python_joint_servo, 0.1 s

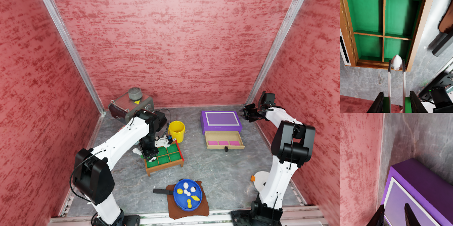R joints -19 121 96 -27 -27 61, 536 -412 134, 67 23 -71, -67 -24 -71, 23. L joints -32 99 91 -88 -5 36, 246 164 171, -5 14 -99, -93 -35 0, 32. Camera -99 62 803, 70 -1 -71, -4 -100 -2
right.servo_j([-0.335, 2.110, 1.682, -0.473, -0.469, 1.065])
right.gripper.move(0.023)
left.servo_j([-0.559, 1.723, 1.580, -1.541, -0.088, 0.633])
left.gripper.move(0.032)

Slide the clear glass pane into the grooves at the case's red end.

right.gripper.move(0.024)
left.servo_j([-0.555, 1.721, 1.587, -1.560, -0.094, 0.649])
left.gripper.move(0.029)
